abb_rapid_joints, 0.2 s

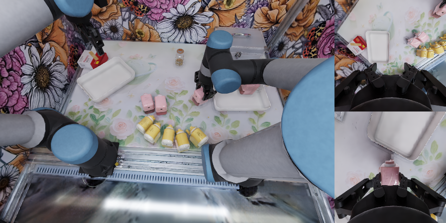R joints -173 -97 140 -133 -90 67, 313 -128 79, -1 0 -100, -87 -50 1, 51. L joints -205 -116 116 -89 -89 17, 330 304 304, -1 3 -100, -66 -75 -1, 85. Camera -120 10 689, 47 3 -88, 7 -100 0
T_ROB_R: MoveAbsJ [-172.9,-96.8,140.1,-132.9,-89.9,67.2], vmax, fine, tool0;
T_ROB_R: g_MoveTo 50.7;
T_ROB_L: MoveAbsJ [-204.8,-116.2,116.4,-89.0,-88.9,16.6], vmax, fine, tool0;
T_ROB_L: g_MoveTo 84.9;

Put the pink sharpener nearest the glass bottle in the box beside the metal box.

T_ROB_R: MoveAbsJ [-173.5,-102.9,135.9,-122.9,-89.9,67.2], vmax, fine, tool0;
T_ROB_R: g_MoveTo 10.6;
